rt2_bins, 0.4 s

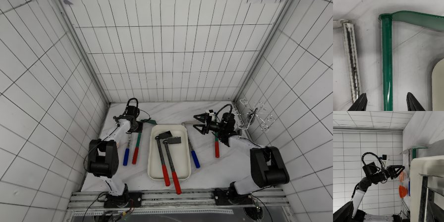R 372 -122 216, 40 91 -11, -3 -11 -99, 91. L 403 258 98, 37 -3 -93, -9 -100 0, 49. Camera -106 59 896, 64 -1 -77, -2 -100 -1

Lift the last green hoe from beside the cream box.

0 128 128 128 128 128 128 0 128 128 129 128 128 128 116
